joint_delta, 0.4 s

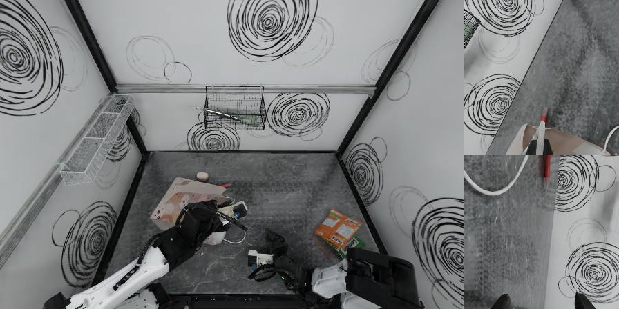R joints 67 90 9 56 47 -72, 227 -83 87, 91 30 -27, 26 10 96, 50. L joints -47 59 44 -8 -12 41, 272 75 258, 77 -50 -39, -61 -44 -66, 3. Camera -75 64 892, 67 0 -74, 0 -100 1

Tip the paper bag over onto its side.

R500500500500500500501 L501503490487495502497
